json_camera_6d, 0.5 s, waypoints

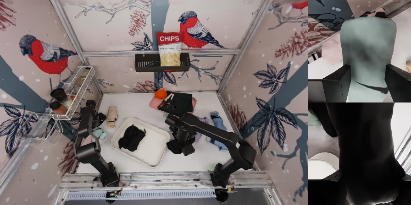R 151 252 756, 0 69 72, 37 67 -64, 38. L -415 185 856, -35 59 73, 45 -58 68, 37. Camera 875, -1 -65 -76
{"right": {"position": [0.151, 0.252, 0.756], "rotation": [0.927, -0.268, 0.262, 0.374, 0.671, -0.640], "gripper": 0.038}, "left": {"position": [-0.415, 0.185, 0.856], "rotation": [-0.821, -0.568, 0.061, 0.451, -0.578, 0.680], "gripper": 0.037}}

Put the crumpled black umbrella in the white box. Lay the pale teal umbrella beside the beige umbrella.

{"right": {"position": [0.022, 0.254, 0.757], "rotation": [0.560, -0.623, 0.546, 0.828, 0.423, -0.367], "gripper": 0.010}, "left": {"position": [-0.326, 0.088, 0.936], "rotation": [-0.343, -0.798, 0.495, 0.929, -0.210, 0.305], "gripper": 0.010}}
